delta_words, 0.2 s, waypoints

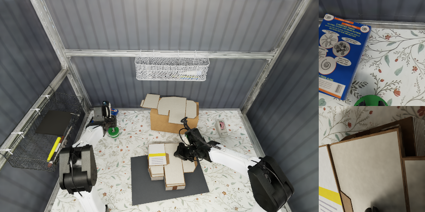R 90 810 411, -56 78 27, 78 61 -14, 0. L -295 753 607, -5 67 74, 100 0 6, 11. Camera 902, 0 72 69, 100 0 0

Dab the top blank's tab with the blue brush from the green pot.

R right 1 down 6 near 3 tipnear 1 tipright 1 L left 1 down 27 away 1 tipnear 3 close 11
